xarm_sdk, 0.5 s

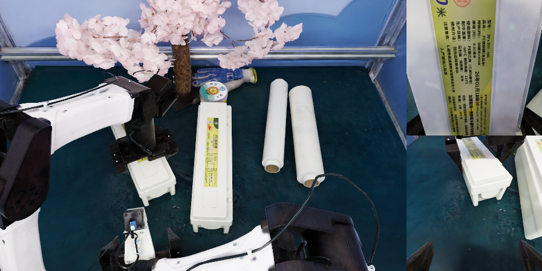R 132 113 90, 85 14 -50, 15 -99 -1, 96. L 330 129 72, 11 5 -99, 41 -91 0, 97. Camera -127 -5 739, 63 -1 -78, -1 -100 0
right.set_servo_cartesian([131.8, 112.9, 89.9, -178.8, -59.9, 7.6])
right.set_gripper_position(846)
left.set_servo_cartesian([329.7, 128.7, 72.2, 179.9, -6.9, 24.1])
left.set_gripper_position(850)

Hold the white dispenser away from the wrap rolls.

right.set_servo_cartesian([131.9, 112.8, 89.9, -178.8, -59.9, 7.6])
left.set_gripper_position(393)
